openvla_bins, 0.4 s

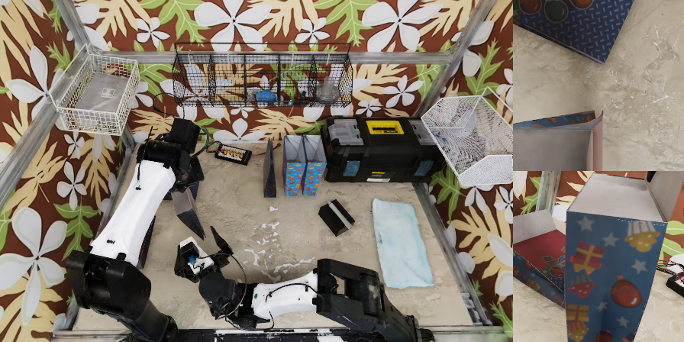R -157 185 759, -44 -67 60, 87 -49 9, 95. L -200 26 795, -15 22 96, 93 -30 21, 2. Camera 878, 0 -62 -78

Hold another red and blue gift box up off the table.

127 128 128 128 128 128 255 125 124 124 129 123 125 1
